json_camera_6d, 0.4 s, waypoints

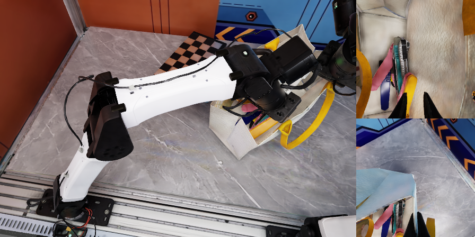R 365 -102 560, 37 5 93, 76 57 -33, 4. L 251 -28 594, 56 20 80, 58 59 -56, 24. Camera 687, 0 -56 -83
{"right": {"position": [0.365, -0.102, 0.560], "rotation": [0.542, -0.823, -0.171, 0.756, 0.566, -0.327], "gripper": 0.004}, "left": {"position": [0.251, -0.028, 0.594], "rotation": [0.585, -0.782, -0.214, 0.585, 0.590, -0.557], "gripper": 0.024}}

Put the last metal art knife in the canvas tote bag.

{"right": {"position": [0.369, -0.103, 0.559], "rotation": [0.560, -0.805, -0.198, 0.734, 0.592, -0.333], "gripper": 0.000}, "left": {"position": [0.174, -0.074, 0.550], "rotation": [0.571, -0.751, -0.332, 0.617, 0.659, -0.430], "gripper": 0.025}}
